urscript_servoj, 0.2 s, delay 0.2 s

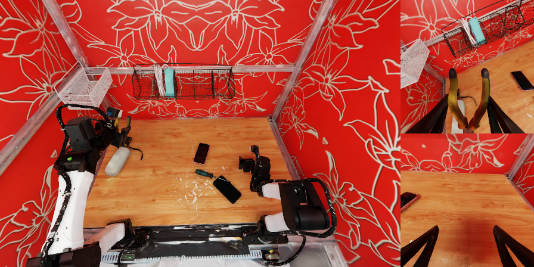R joints 1 82 17 40 -1 -3, 361 -295 81, 91 3 -41, 5 -100 3, 93. L joints 8 63 75 -35 17 27, 342 300 370, 92 -18 -36, -30 -90 -31, 62. Camera -131 -14 866, 65 -1 -76, -2 -100 0
servoj([0.0170, 1.4318, 0.3032, 0.6975, -0.0210, -0.0445]) # right
rq_move(0) # right
servoj([0.1332, 1.0939, 1.3098, -0.6174, 0.2999, 0.4717]) # left
rq_move(86) # left

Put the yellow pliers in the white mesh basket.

servoj([0.1056, 1.1008, 1.4018, -0.5053, 0.1657, 0.3160]) # left
rq_move(199) # left
